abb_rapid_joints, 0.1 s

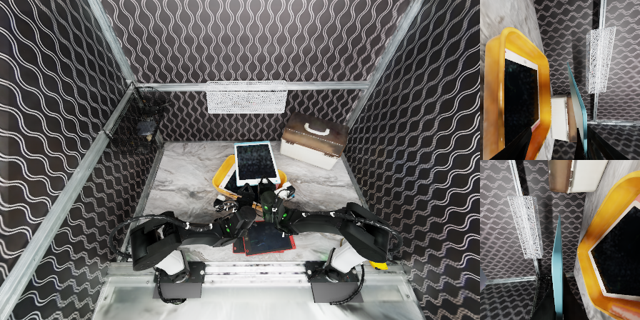R joints 57 91 41 41 54 97, 330 -43 204, 99 5 -11, -11 -3 -99, 5. L joints -65 86 33 35 -55 -99, 279 38 173, 97 -14 -19, 17 -15 98, 80. Camera -133 59 897, 63 0 -77, 0 -100 -1
T_ROB_R: MoveAbsJ [57.4,91.3,40.7,40.5,54.1,97.2], vmax, fine, tool0;
T_ROB_R: g_MoveTo 5.1;
T_ROB_L: MoveAbsJ [-65.1,86.0,33.0,34.6,-54.8,-98.9], vmax, fine, tool0;
T_ROB_L: g_MoveTo 80.0;

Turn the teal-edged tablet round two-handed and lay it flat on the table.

T_ROB_R: g_MoveTo 0.0;
T_ROB_L: MoveAbsJ [-59.3,87.3,36.7,42.4,-52.7,-97.6], vmax, fine, tool0;
